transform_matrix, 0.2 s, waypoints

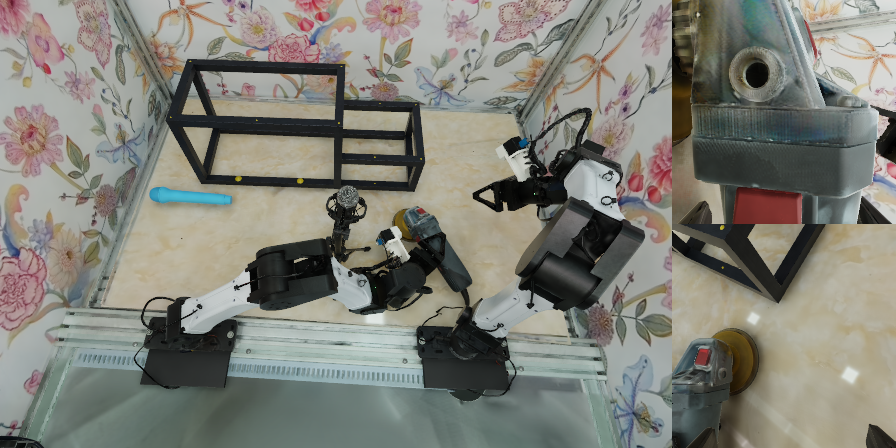R 320 -367 153, 43 55 -71, 51 -80 -31, 78. L 225 -255 57, 78 -62 -14, 3 -19 98, 74. Camera -155 -19 848, 48 1 -88, 3 -100 1
right matrix: 0.745 0.508 0.433 0.320 0.229 -0.803 0.550 -0.367 0.627 -0.310 -0.715 0.153; gripper: 0.078
left matrix: 0.630 0.027 0.776 0.225 0.765 -0.189 -0.615 -0.255 0.130 0.982 -0.139 0.057; gripper: 0.074

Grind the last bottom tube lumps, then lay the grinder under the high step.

right gripper: 0.079
left matrix: 0.643 0.006 0.766 0.232 0.753 -0.186 -0.631 -0.264 0.138 0.983 -0.124 0.058; gripper: 0.073
